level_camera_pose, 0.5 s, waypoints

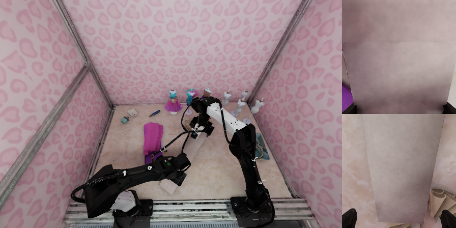R 168 768 493, -1 100 -5, -82 2 58, 93. L 1 823 252, 14 97 21, 82 1 -57, 81. Camera 878, -2 77 64, 100 2 0
R542692373499600495418502558093 L500706313514597521582501443081

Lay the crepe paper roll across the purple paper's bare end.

R541704374499600495418502558093 L500706313514597521582501443076
